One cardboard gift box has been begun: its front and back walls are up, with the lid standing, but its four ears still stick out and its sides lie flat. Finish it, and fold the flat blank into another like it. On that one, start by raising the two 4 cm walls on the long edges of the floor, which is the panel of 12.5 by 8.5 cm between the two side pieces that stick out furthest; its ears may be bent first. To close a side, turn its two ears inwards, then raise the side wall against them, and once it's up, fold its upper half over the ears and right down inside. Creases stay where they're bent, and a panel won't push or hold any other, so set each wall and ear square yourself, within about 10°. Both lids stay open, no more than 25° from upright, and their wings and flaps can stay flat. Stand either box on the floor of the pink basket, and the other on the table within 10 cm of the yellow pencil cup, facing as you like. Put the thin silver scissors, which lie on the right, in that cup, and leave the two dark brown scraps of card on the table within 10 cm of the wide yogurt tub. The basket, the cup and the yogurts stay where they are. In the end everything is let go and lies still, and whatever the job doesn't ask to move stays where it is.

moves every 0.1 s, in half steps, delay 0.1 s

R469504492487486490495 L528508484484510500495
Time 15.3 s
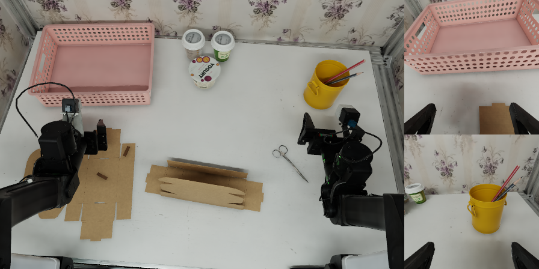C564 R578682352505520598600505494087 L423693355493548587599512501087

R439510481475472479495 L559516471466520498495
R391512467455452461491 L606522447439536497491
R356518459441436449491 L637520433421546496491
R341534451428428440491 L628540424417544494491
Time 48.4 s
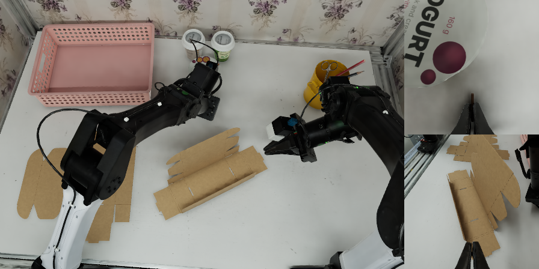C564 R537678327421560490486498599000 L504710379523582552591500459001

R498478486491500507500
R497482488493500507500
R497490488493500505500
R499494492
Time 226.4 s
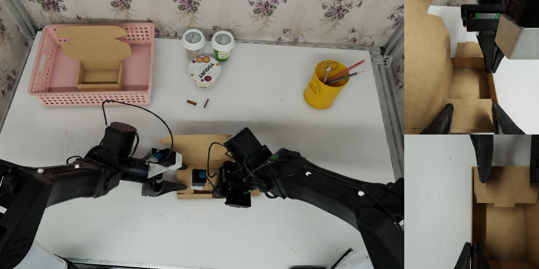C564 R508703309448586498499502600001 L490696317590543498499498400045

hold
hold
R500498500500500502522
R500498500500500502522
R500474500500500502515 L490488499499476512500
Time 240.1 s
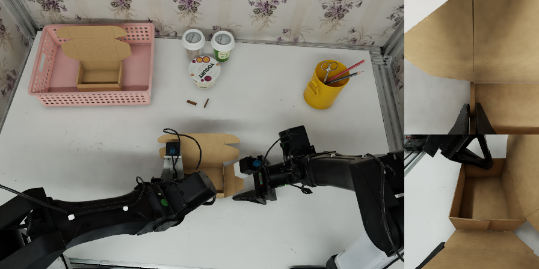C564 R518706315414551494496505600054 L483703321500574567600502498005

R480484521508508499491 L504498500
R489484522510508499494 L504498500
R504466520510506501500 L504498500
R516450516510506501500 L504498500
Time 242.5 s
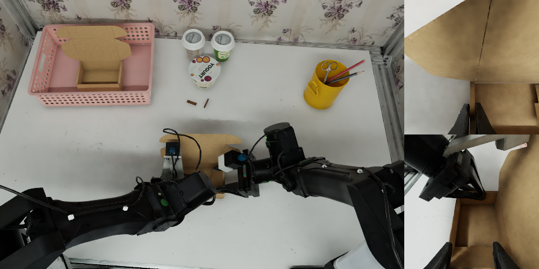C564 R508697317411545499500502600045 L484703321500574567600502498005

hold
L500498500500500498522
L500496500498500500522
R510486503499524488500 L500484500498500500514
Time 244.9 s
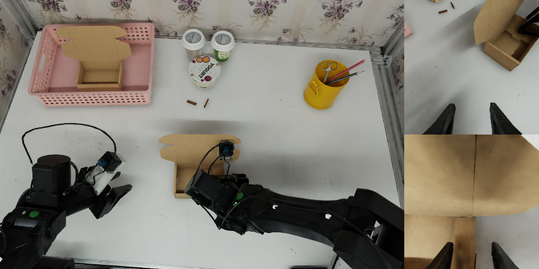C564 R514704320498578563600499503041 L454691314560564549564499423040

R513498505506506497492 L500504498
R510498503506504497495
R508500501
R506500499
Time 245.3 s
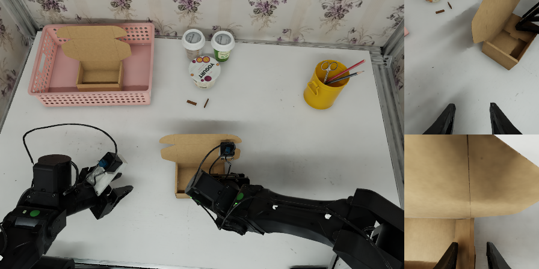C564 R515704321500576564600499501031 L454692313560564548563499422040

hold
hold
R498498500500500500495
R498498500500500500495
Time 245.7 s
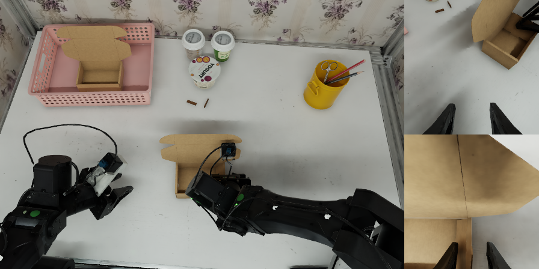C564 R516704321501576565600498500030 L454692313560564547563498422040

R498498500498500500491
R498498500498500500491
R498498500498500500491
R498498500498500500491
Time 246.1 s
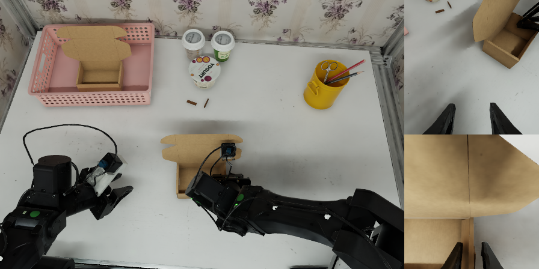C564 R516704321501576565600498500019 L454692313560564548563499422040

R498498500498500500492
R498498500500500500494
R496498500500500502495
R496498500500500502495
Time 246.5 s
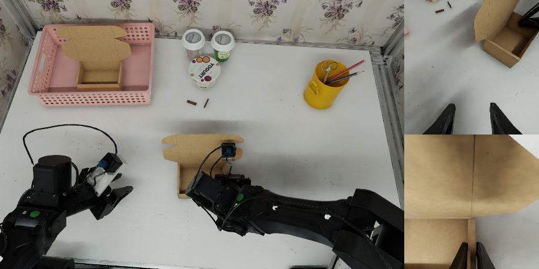C564 R516704321502576565600497500007 L454692313560564548563499422040

R496498500500500502495
R496498500
hold
R498498500500498502506
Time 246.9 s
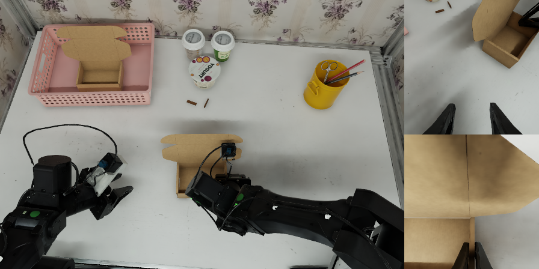C564 R516704321502576565600498500005 L454692313560564548563499422040

hold
R498496500
R498496500
R498496500
R498496500
R498496500
R498494500
R498494502
R500496502
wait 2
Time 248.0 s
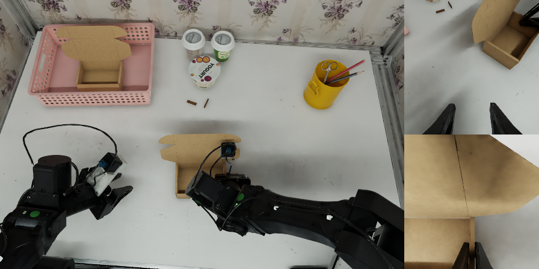C564 R515703321501576565600499501005 L454692313560564548563499422040

hold
hold
hold
R525488507500504498500
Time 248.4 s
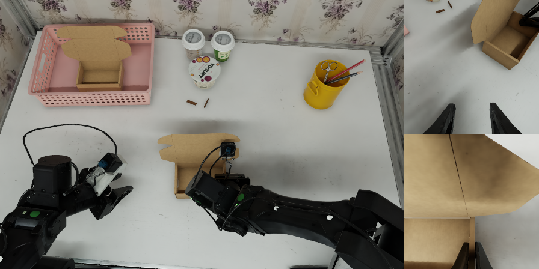C564 R515703321500576565600499501005 L454692313560564548563499422040

R550478516500506498500
R575474523500508498500
R592482525498508496500
R591494521495506493500
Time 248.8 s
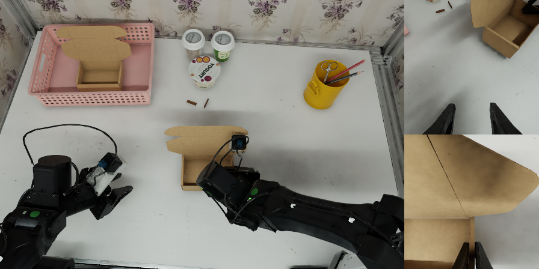C564 R522698325501575567600502497005 L454692313560564548563499422040

R566502512493502493500
R562504513493502493500
R566504516495502495500
R579504519495502495500
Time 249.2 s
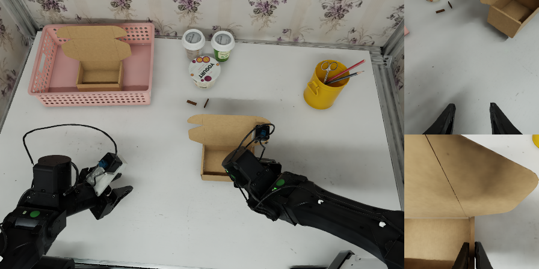C564 R534696329505575566600500492005 L454692313560564548563499422040

R562504517
R555502520498500498500
R557502523498500500500
R572504526498502500500
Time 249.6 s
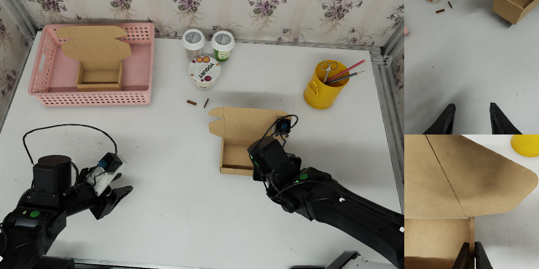C564 R547696332509576564599499487005 L454692313560564548563499422040

R557504521
R551504522498498500500
R553504524498498500500
R566504530500500502500
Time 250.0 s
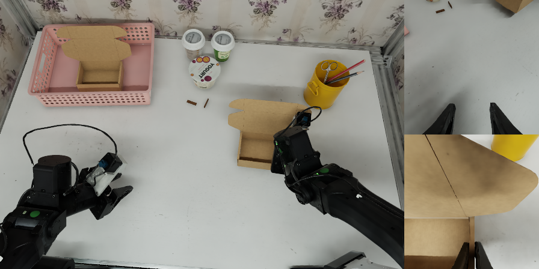C564 R558696336512576563599499483005 L454692313560564548563499422040

R553504524
R547506524500498502500
R552506526500498502500
R566508532500500502500
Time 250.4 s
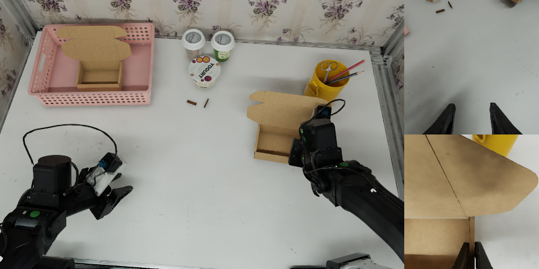C564 R570696339514576563598499479005 L454692313560564548563499422040

R552508528
R548510532500498500500
R549504540502496502500
R560504547504500502500
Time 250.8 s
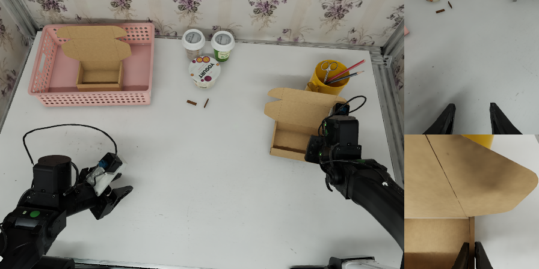C564 R580698341517578561597498475005 L454692313560564548563499422040

R554498544
R539498542506496501500
R529500537504496502500
R526502535504496503500
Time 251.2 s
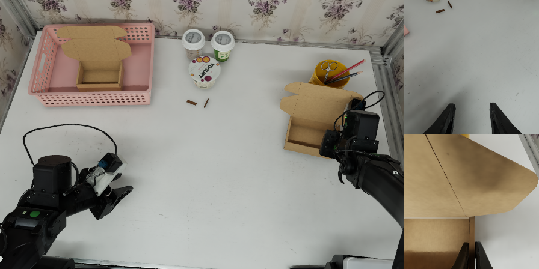C564 R591699345519578560596498472005 L454692313560564548563499422040

R526504531504498503500
R520502528
R507506525504498498500
R499510522503496494500
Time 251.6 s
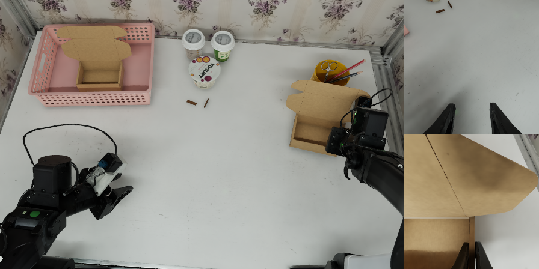C564 R595700347519578560596498471005 L454692313560564548563499422040

R496514521501498490500
R496518517499498488500
R495520513498498486500
R499516510499500490500
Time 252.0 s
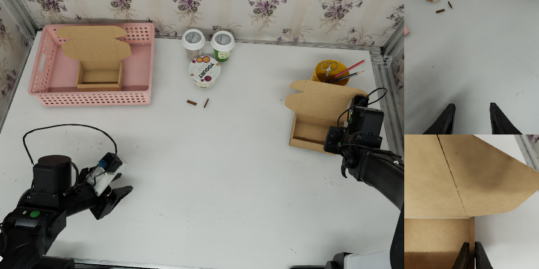C564 R594701348522577560596495472005 L454692313560564548563499422040

R501512508499500494500
R500512504
R500514502
R498514502
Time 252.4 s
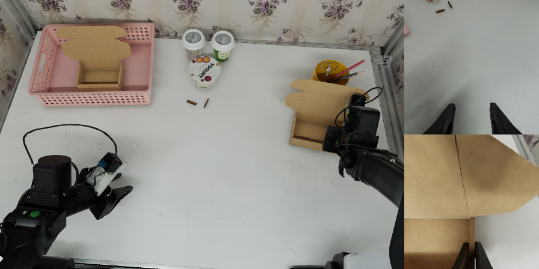C564 R595701349524576561596492472005 L454692313560564548563499422040

R498514502
R498512500
R498508500
hold
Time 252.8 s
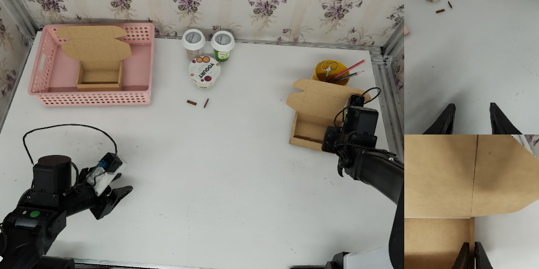C564 R595703349524576560596491472005 L454692313560564548563499422040

hold
hold
hold
R500500498498500500522
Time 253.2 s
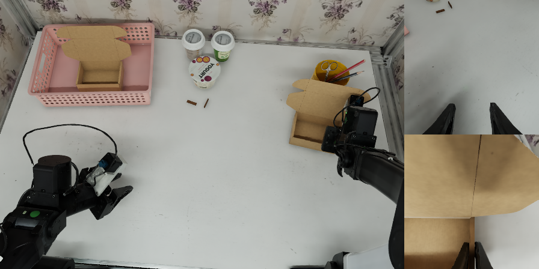C564 R594703350524576560596491473005 L454692313560564548563499422040

R500498498500500500522
R500484498500500500514
R500470498
R497444494
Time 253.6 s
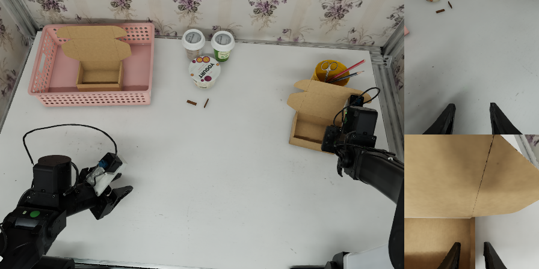C564 R594703349524576560596491473025 L454692313560564548563499422040

R497418492
R492396481504500500525
R486398465500502500525
R482408448496502500514
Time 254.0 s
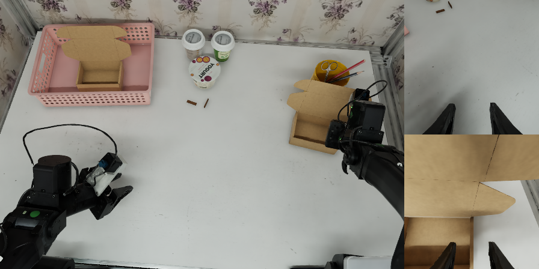C564 R593692348524575562596491473043 L454692313560564548563499422040

R481416440492502501500
R490444451492504501500
R496470466492504503500
R502492480494504503500
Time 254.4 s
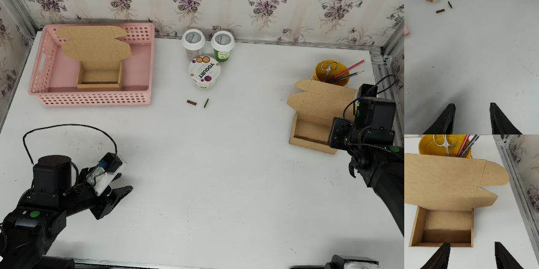C564 R590680343524574562596490474050 L454692313560564548563499422040

R503494488496504502500
R501490494
R502488496
R502486498
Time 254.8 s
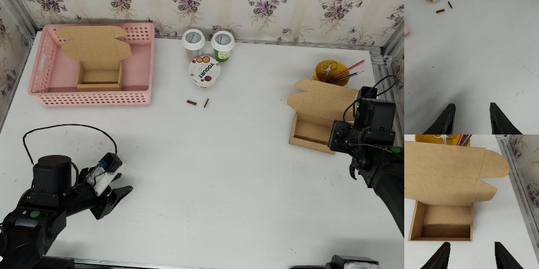C564 R590681341524577559596490474050 L454692313560564548563499422040

R502484500
R502484504
R502490504
hold
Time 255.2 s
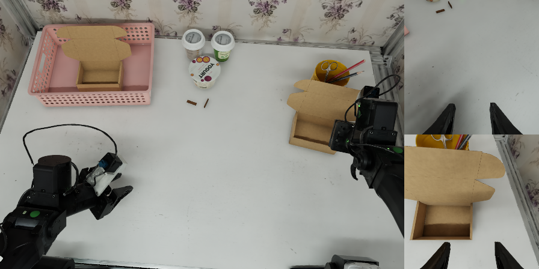C564 R590680340524576560596491473050 L454692313560564548563499422040

hold
hold
hold
hold
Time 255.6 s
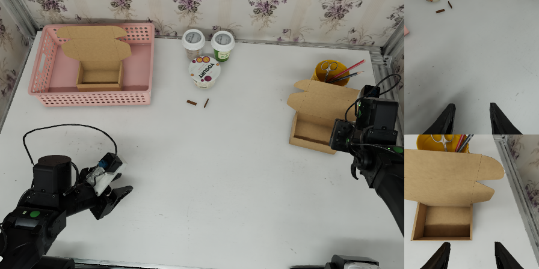C564 R590679341524576560596491473050 L454692313560564548563499422040

hold
hold
hold
hold
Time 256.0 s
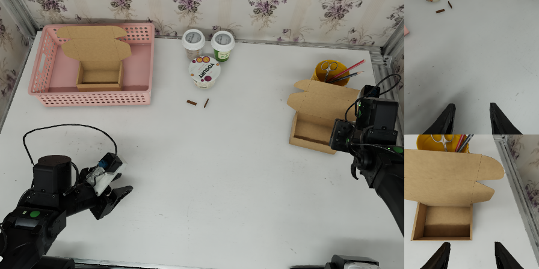C564 R590679341524576560596491473050 L454692313560564548563499422040

hold
hold
hold
hold
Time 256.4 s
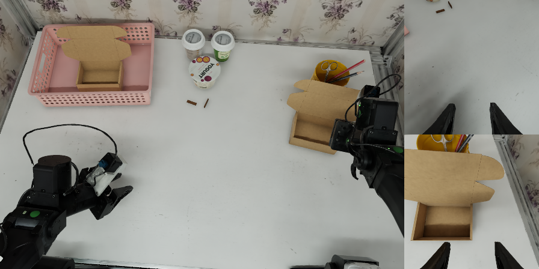C564 R590679341524576560596491473050 L454692313560564548563499422040

done
